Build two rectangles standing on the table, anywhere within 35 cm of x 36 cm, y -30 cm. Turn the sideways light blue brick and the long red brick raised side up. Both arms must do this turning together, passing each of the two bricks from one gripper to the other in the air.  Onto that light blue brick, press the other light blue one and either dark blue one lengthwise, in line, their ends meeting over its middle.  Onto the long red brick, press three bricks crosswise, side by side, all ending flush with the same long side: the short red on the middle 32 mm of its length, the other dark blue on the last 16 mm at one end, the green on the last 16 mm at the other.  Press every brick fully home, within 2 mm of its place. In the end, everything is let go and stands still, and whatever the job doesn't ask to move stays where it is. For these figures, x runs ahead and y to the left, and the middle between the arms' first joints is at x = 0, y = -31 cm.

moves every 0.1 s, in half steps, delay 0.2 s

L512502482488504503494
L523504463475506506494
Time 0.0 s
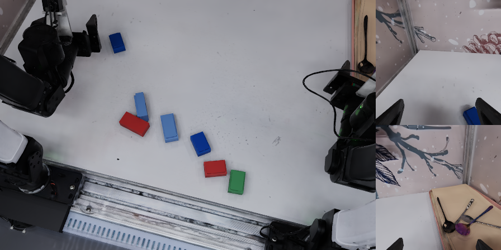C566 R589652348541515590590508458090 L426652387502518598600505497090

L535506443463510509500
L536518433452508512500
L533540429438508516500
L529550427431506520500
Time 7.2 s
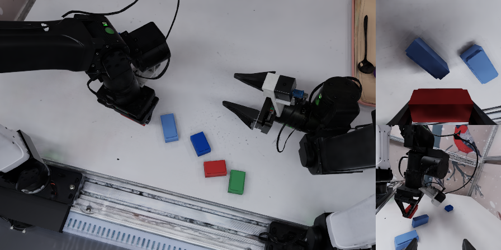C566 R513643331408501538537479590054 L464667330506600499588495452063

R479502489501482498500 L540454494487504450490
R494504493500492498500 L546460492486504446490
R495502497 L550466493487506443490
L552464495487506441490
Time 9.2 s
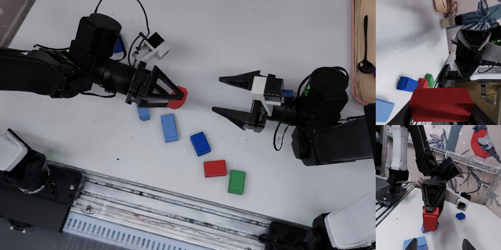C566 R507642328403501525524476594054 L488651330592532477526407475063

L523442500506504461490
L524438498508506461490
L523446494506506461490
L517450494507506465490
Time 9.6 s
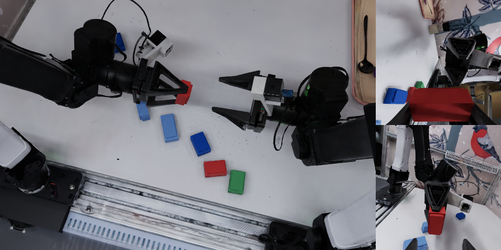C566 R507643328403501525524476594054 L492649332596516479512403479063

L510450491511506472490
L504450491513504478490
L501458489512504482490
L501468489509504487490
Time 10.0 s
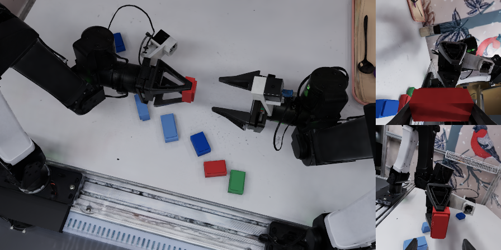C566 R507643328403501525524476594054 L494647333597506478502402481063

L501474489508504490490
L502480491508504492490
L500486494505502495490
L500492498
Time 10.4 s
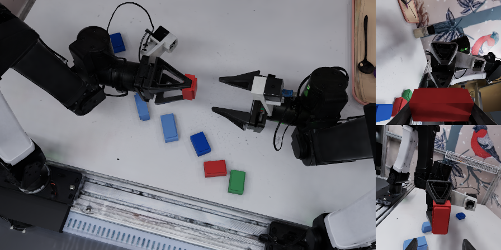C566 R507643328403501525524476594054 L495644332597502477497402479063

L500496500
hold
hold
hold
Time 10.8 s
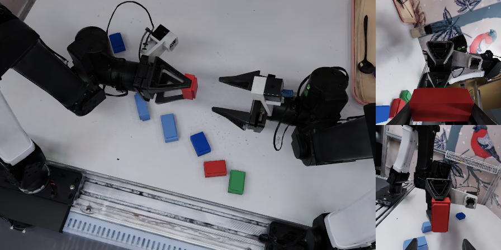C566 R507643328403501525524476594054 L495642332597501477495403477063

R481496507
R466496511
R468496510
R471498516
R475500517496506501500
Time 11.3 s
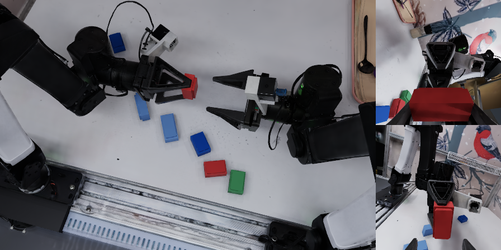C566 R503642328402501522521475595054 L495642332597500477495403477063

R477500516496506501500
R481500513496506501500
R485498514496506501500
R485498512
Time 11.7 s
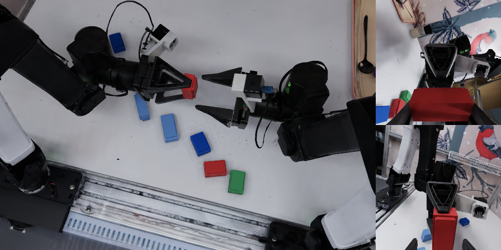C566 R499642329402501522521475595054 L495642332597500477495403477063

R485498512
R487500512
R484500510
R490500511
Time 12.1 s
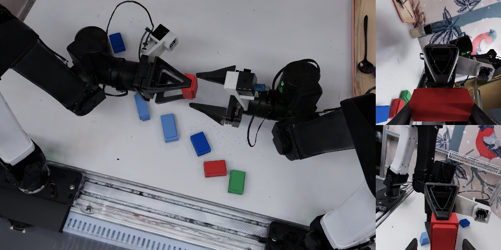C566 R496642330403501522521475594054 L495642332597500477495403477063

R496498507
R500498508
R501498506
R501498504
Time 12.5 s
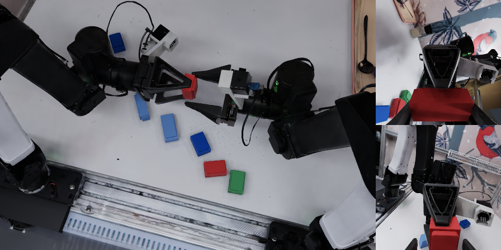C566 R494642331403502523522475594054 L495642332597501477495403477063

R501498504
hold
R500498502500502500462
R500498500500500500462
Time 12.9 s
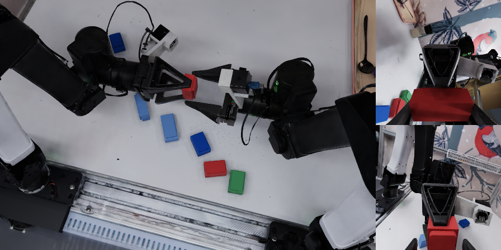C566 R494642332403502524523476594054 L495642332597501477495403477063

R500498500500500500481
R500498500500500500487
R500500500500500500487
R500500500500500500487
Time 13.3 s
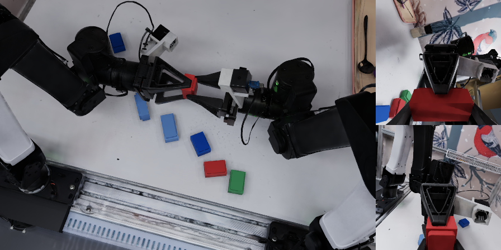C566 R494642332403502524523477594031 L495642332597501476495403477063

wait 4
L500500500502500500521
L500500500502500500521
L500498500502500500515
hold
hold
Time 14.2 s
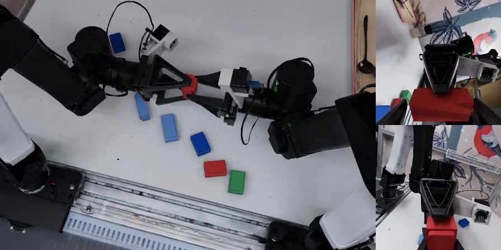C566 R494642332403502524523477594031 L495642332597501476495403477082

hold
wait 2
L471502509
L443502519498500500500
L439502518
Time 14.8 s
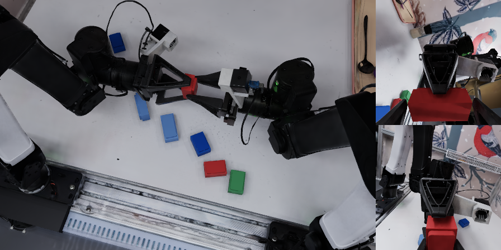C566 R494642332403502524523477594031 L495642332597501476495403476082

R525500494501500498490 L448512530490492509500
R553502488500498494490 L462516543481486513500
R554502486500498494490 L472518536481486513500
R551514483499494480490 L483528554474480519500
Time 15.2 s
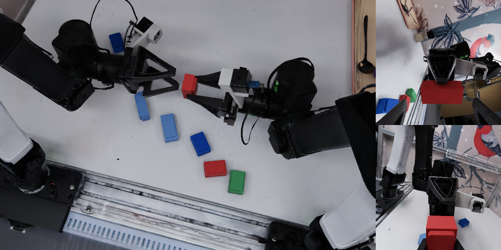C566 R495642332403502524523476594031 L487642338598502481497403477082

R540532479495486464490 L494532566471474522500
R535542483493484450490 L499532585469466524500
R534546489492484446490 L498536596466460527500
R529566478485482440490 L496544596462460530500
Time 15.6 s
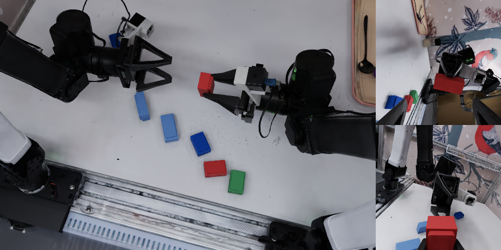C566 R503641333404510525521471593031 L485644345599508491507401488082

R532574471480484437490 L494546597462458530500
R534572471482484437490 L492542583466462527500
R534574471480486437490 L490544567469468523500
R534574471480486437490 L490540542473478517500
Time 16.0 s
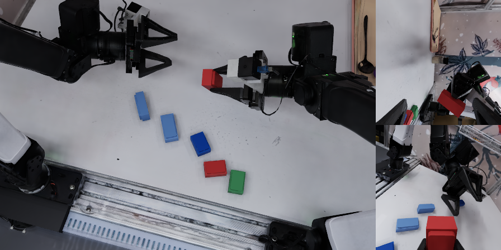C566 R506643336408535520507465593031 L485647360598520508520402503082

R532568471482486437490 L490536525480486511500
R531558476484484438490 L491528515485490506500
R531554477485486440490 L492522510488494503500
R536552480485486440490 L494518510490494502500
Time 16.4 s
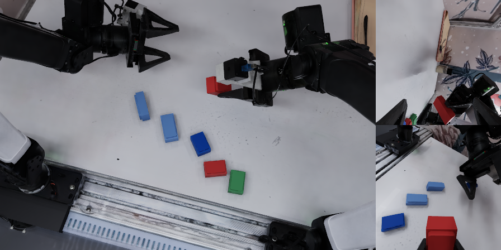C566 R509650336422561514492468595031 L485650365595528515526404513082

R536552480485488440490 L494518508490496502500
R537548482486488439490 L496514507492496502500
R539546482486488438490 L497506505
R541546483486488438490
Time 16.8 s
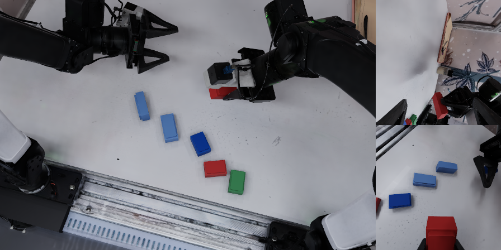C566 R512655337442581509479474594031 L484652366594529516527405516082

R542546485486488438490
R544550485486488438490
R545550484486488438490
R545562484487490441490
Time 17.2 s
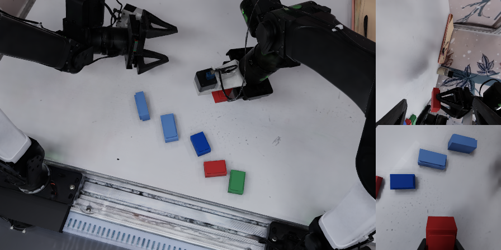C566 R515660339466594506467482593031 L484652366594530516527405518082

R544568485487492450490
R537560482488494460490
R530554482489496474490
R521544484492498484490
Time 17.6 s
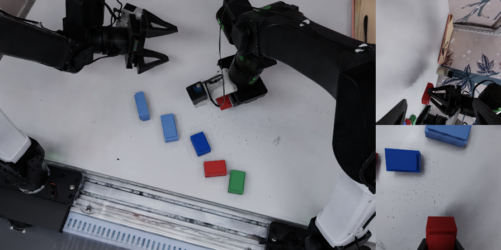C566 R518668339491600503459494591031 L484652366594530516527405518082

R516542483491498490490
R514546476490498492490
R515546471486498493490
R513542472486498495490
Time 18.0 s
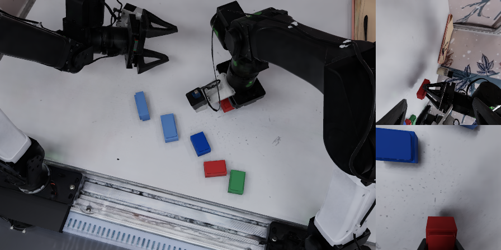C566 R520673341498600504458495591031 L484652366594530516527405518082

R512538474486498495490
R513538472486498495490
R513538470486498495490
R513534470486498495490
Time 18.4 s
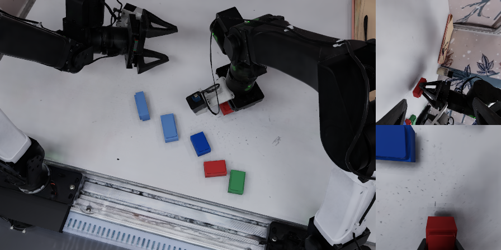C566 R520676341498600505458495591031 L484652366594530516527405518082

R513528470486498493490
R513524470486498495490
R515522469486498493490
R515522469486498493490
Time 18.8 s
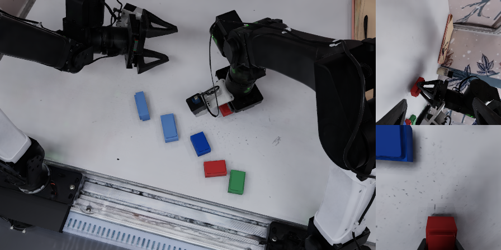C566 R520678341498600505458495591031 L484652366594530516527405518082

R514522467484498494490
R513518470486498495490
R510512477489500497490
R507504486493500498490
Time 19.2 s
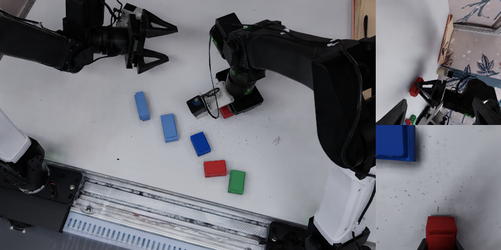C566 R520679340499600504458496591031 L484652366594530516527405518082

R505504486494500500490
R505502486
R504502491
R504502491
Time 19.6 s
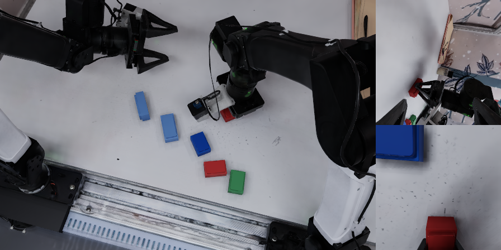C566 R521680338500600501458500591031 L484652366594530516527405518082

R501502489
R499502490
R501502489
R502502491
R502502491
R500502492
R500502492
R500502492
R500502492
R500502494
R500502494
R499502494
R499502496
R499502496
R501502496
R499502496
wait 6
R500500500 L496504491506512509500
R500496500500500500490 L492506484515522519500
R500496500500500500518 L487508474519532526500
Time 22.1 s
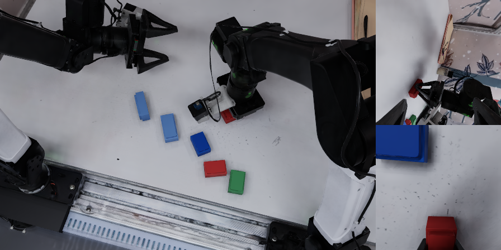C566 R521680338500600500457500590031 L484652366594530516527405518082

R500496500500500500518 L485510465520538528500
R498466509504500501513 L480514456518540530500
R492428533513500503500 L479522450516542531500
R488426542517500504500 L482520453510532524500
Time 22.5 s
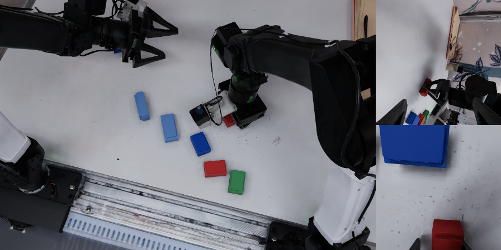C566 R522681333501600493457507590047 L483652366591540508540408503082

R499406546522504505500 L482518455509530520500
R512396540522508505500 L483518457507528521500
R523386540521512503500 L484512463510528522500
R546400542521518503500 L485512467512528522500
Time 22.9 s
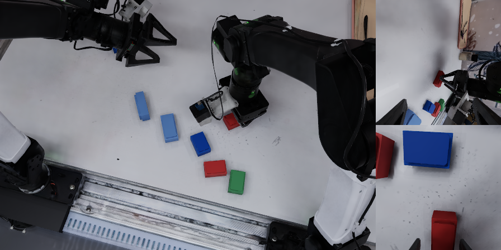C566 R523675332502599490458510590047 L481654362587550498550414489082

R566420539521526501500 L483518465510528524500
R583440532518530499500 L482524461509528527500
R560454532518522499500 L487524464504522522500
R559458528518522499500 L487526464504522522500
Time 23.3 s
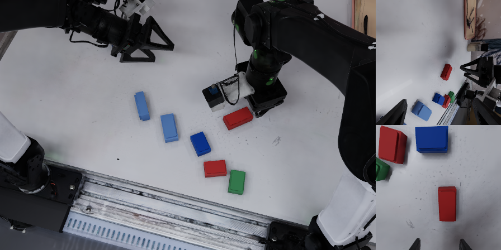C566 R531664333500600491467509594047 L479653361581558493555420474082

R567460526518524499500 L485526465504524524500
R573460527520526497500 L485524467506524525500
R572460531520524497500 L483522465509530529500
R557462531522518496500 L479526460512534532500
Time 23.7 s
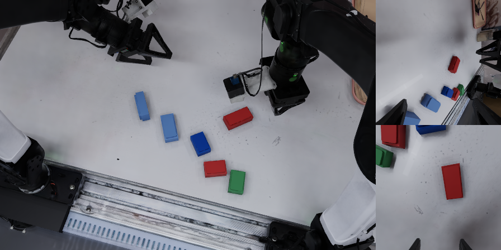C566 R541661333499599490480510597047 L477655358575566488558427464082

R535468530520510497500 L477528458513536536500
R521470532522504496500 L474528455514538538500
R510472532521502495500 L470528456514538540500
R508474533521500495500 L468528457514538540500
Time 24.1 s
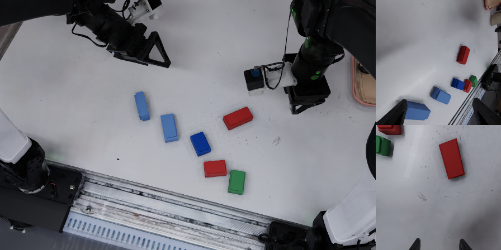C566 R549660333498599490490510599047 L476655356565574485560438449082

R508474533522500496500 L467528459514538540500
R508474533522500496500 L467526459514538540500
R508476533519500495500 L465524461517538541500
R507484527515500496500 L466522463517538541500
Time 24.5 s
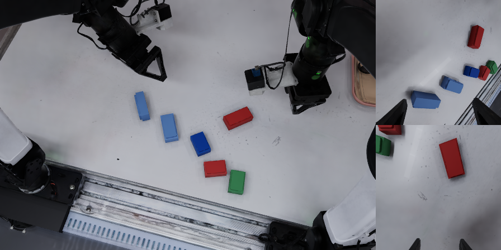C566 R549659333498600491490509599047 L474658351548586484556456430082

R506490523510500498500 L464522464519538541500
R503494518508500498500 L462518466519538541500
R501494512 L463518468519536541500
R499498504 L461516469521536540500
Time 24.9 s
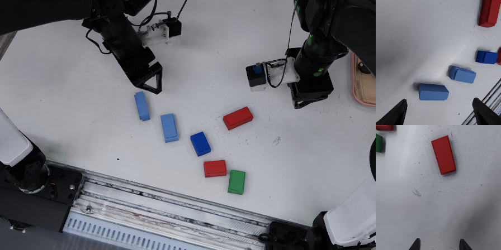C566 R550657336500600497490503599047 L472660347530594487547473416082

L461518471520536538500
L460520471520534538500
L461518475514524531500
L463520478508514525500
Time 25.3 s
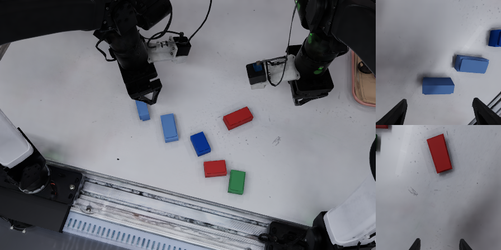C566 R550657337500600499490501599047 L470662344513599494532490406082

L466522482503508518500
L471524483500504515500
L475524484499504513500
L480526485501504510500
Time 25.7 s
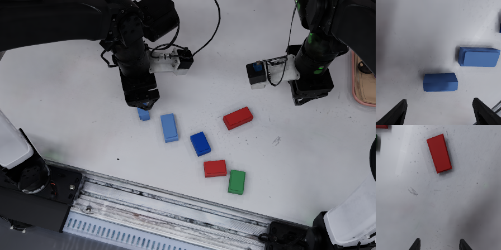C566 R550657337500600499490501599047 L468664343505600499524498403082

L481526484501504510500
L483522484498502509500
L483516484498502509500
L483514484496500507500
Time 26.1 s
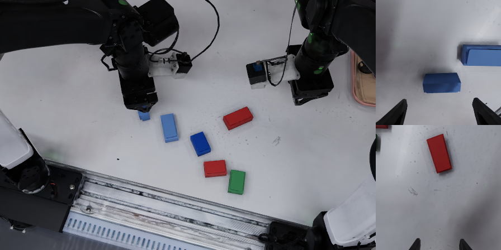C566 R550657337500600499490501599047 L467667343503600501523500403082

L481514482496500509500
L481514482496500509500
L481514482494500510500
L486510485496500507500
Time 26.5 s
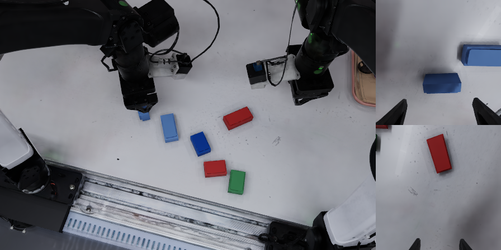C566 R550657337500600499490501599047 L467667343502600502522501403082

L489506488497500505500
L489504490
L492502494
L497498497
